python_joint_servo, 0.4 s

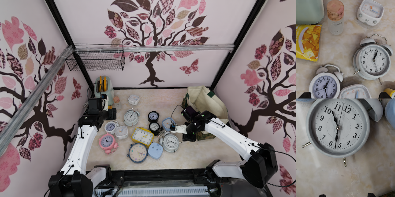R joints 30 76 59 -66 -7 -47, 197 -167 140, 5 17 -98, 97 -23 1, 43. L joints 2 67 59 -40 5 -1, 329 296 230, 68 -7 -73, -3 -100 6, 70. Camera -116 60 891, 64 -1 -77, -2 -100 -1
right.servo_j([0.519, 1.326, 1.032, -1.149, -0.121, -0.816])
right.gripper.move(0.043)
left.servo_j([0.037, 1.164, 1.038, -0.701, 0.090, -0.010])
left.gripper.move(0.070)

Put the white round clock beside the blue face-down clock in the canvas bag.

right.servo_j([0.540, 1.366, 1.030, -1.135, -0.124, -0.916])
right.gripper.move(0.042)
left.servo_j([0.100, 1.128, 1.082, -0.768, 0.052, 0.021])
